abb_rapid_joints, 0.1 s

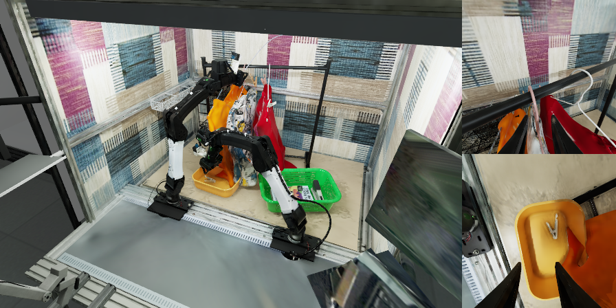R joints 74 128 122 -63 5 -3, 163 187 131, 16 31 -94, 96 -27 8, 47. L joints -25 98 126 -28 -10 6, 454 120 544, 96 -28 -2, -28 -96 -10, 31. Camera -884 -374 969, 78 33 -53, 39 -92 0
T_ROB_R: MoveAbsJ [73.8,128.2,121.8,-63.1,5.1,-2.9], vmax, fine, tool0;
T_ROB_R: g_MoveTo 47.5;
T_ROB_L: MoveAbsJ [-25.4,97.5,125.7,-28.5,-9.7,5.6], vmax, fine, tool0;
T_ROB_L: g_MoveTo 31.3;

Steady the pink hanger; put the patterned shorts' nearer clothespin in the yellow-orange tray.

T_ROB_R: MoveAbsJ [73.3,120.1,118.1,-61.8,-0.5,2.0], vmax, fine, tool0;
T_ROB_R: g_MoveTo 47.8;
T_ROB_L: MoveAbsJ [-24.8,99.7,128.7,-29.1,-9.0,5.8], vmax, fine, tool0;
T_ROB_L: g_MoveTo 32.1;
